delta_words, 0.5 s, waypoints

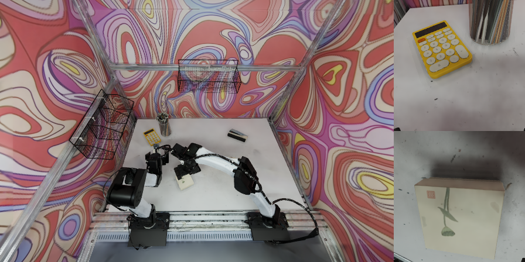R -59 816 327, -18 98 -9, 88 21 44, 91. L -251 830 481, -21 41 89, 98 15 16, 91. Camera 907, 0 78 63, 100 0 0

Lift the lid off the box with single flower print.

R left 5 down 21 near 3 tipaway 0 L left 4 up 1
